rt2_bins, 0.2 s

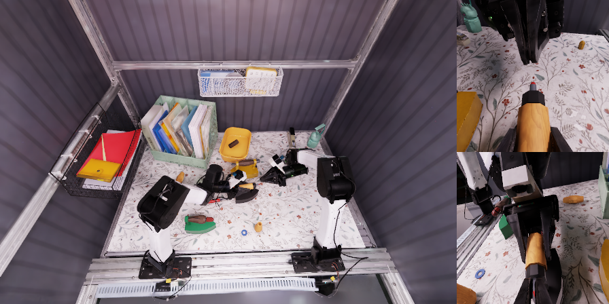R 320 -117 137, -17 97 -19, 96 13 -23, 1. L 303 -39 97, 13 -94 -32, -99 -14 2, 28. Camera -118 57 883, 63 -2 -78, -4 -100 0

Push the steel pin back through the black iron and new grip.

0 127 126 121 123 129 130 250 128 128 128 129 128 128 204
